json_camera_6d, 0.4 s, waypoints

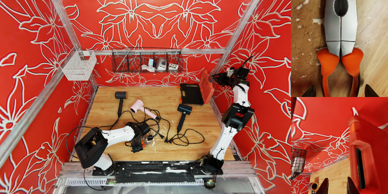R 541 -157 925, -41 -38 83, 60 57 56, 24. L -62 346 830, 0 65 76, 30 72 -62, 65. Camera 877, -1 -65 -76
{"right": {"position": [0.541, -0.157, 0.925], "rotation": [0.684, -0.730, 0.004, 0.601, 0.567, 0.564], "gripper": 0.024}, "left": {"position": [-0.062, 0.346, 0.830], "rotation": [0.953, -0.231, 0.194, 0.301, 0.723, -0.621], "gripper": 0.065}}

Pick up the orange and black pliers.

{"right": {"position": [0.540, -0.159, 0.919], "rotation": [0.677, -0.735, -0.019, 0.617, 0.554, 0.560], "gripper": 0.023}, "left": {"position": [-0.062, 0.346, 0.830], "rotation": [0.953, -0.231, 0.194, 0.302, 0.723, -0.621], "gripper": 0.061}}
